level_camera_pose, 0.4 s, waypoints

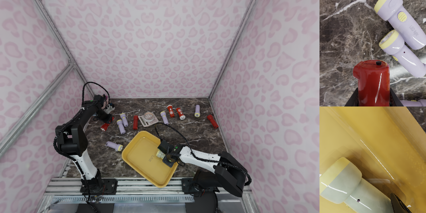R 62 864 247, -13 98 16, 54 -7 84, 46. L -387 788 500, 7 98 17, 94 -1 -35, 37. Camera 898, 0 77 63, 100 0 0
R516716312487598516554493584046 L403697375507598517594499465037

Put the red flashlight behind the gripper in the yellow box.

R515689321489597520565492576062 L412692366512598515583498444000
